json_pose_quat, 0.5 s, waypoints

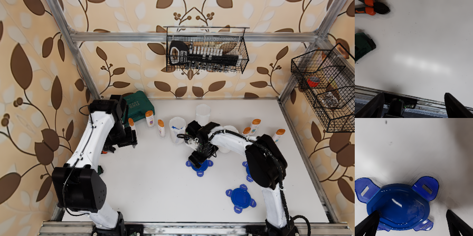R 317 -51 20, 3 -1 -100, 70 -72 3, 94. L 283 290 193, 0 0 -100, 26 -96 0, 80. Camera -119 61 887, 63 1 -78, 0 -100 -1
{"right": {"position": [0.317, -0.051, 0.020], "rotation": [0.010, 0.927, 0.375, 0.012], "gripper": 0.094}, "left": {"position": [0.283, 0.290, 0.193], "rotation": [0.002, -0.991, -0.133, -0.002], "gripper": 0.080}}

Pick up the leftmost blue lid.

{"right": {"position": [0.312, -0.049, 0.006], "rotation": [0.003, 0.923, 0.384, -0.004], "gripper": 0.089}}
